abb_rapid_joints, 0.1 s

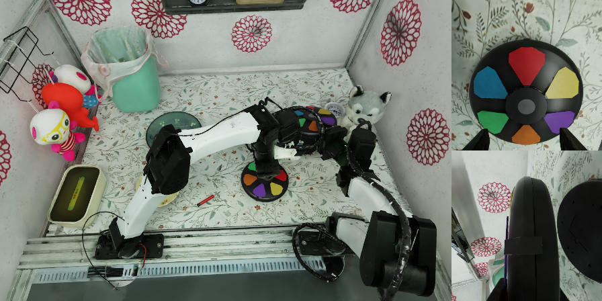R joints -11 56 15 20 -27 83, 317 -289 153, 92 28 -28, -28 -6 -96, 33. L joints -62 130 118 -70 4 21, 214 -117 91, 1 -14 -99, -99 -12 1, 63. Camera -198 -1 832, 55 1 -84, -1 -100 -2
T_ROB_R: MoveAbsJ [-10.8,56.1,15.4,20.2,-26.6,83.3], vmax, fine, tool0;
T_ROB_R: g_MoveTo 33.2;
T_ROB_L: MoveAbsJ [-61.7,130.1,117.6,-70.4,4.2,21.0], vmax, fine, tool0;
T_ROB_L: g_MoveTo 63.5;

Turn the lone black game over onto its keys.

T_ROB_R: g_MoveTo 0.0;
T_ROB_L: MoveAbsJ [-61.8,130.0,115.9,-68.8,4.3,20.6], vmax, fine, tool0;
T_ROB_L: g_MoveTo 64.2;
